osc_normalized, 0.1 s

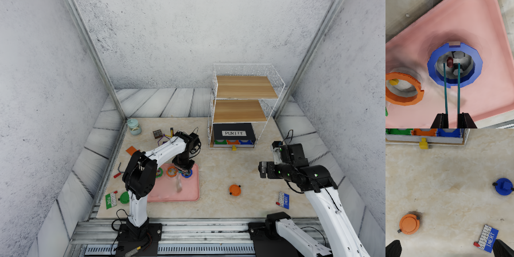R 202 -287 238, 55 0 -84, 0 -100 0, 93. L 268 109 82, -12 6 -99, -50 -87 1, 17. Camera -135 56 890, 66 0 -75, -1 -100 0

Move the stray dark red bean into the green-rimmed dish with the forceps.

[0.000, 0.000, 0.000, 0.000, 0.000, 0.000, -1.00, -0.002, -0.001, -0.017, 0.000, 0.000, 0.000, 0.64]
